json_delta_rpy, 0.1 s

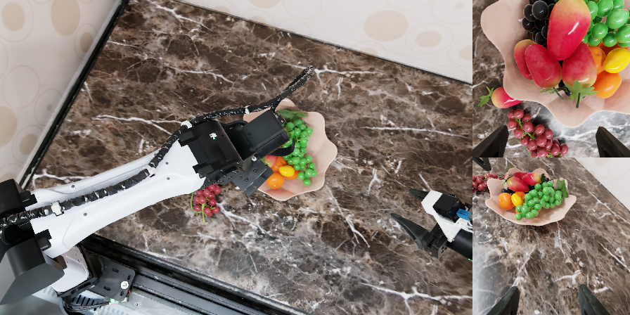R 340 -280 151, 39 75 -53, 92 -37 14, 58. L 326 56 126, 29 -8 -95, -44 -90 -6, 82. Camera 156 14 748, 27 9 -96, 33 -94 0

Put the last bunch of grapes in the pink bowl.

{"left": {"position": {"x": -10.2, "y": 6.9, "z": -1.8}, "rotation": {"roll": -0.4, "pitch": -0.2, "yaw": 4.0}, "grip": 1.00}}
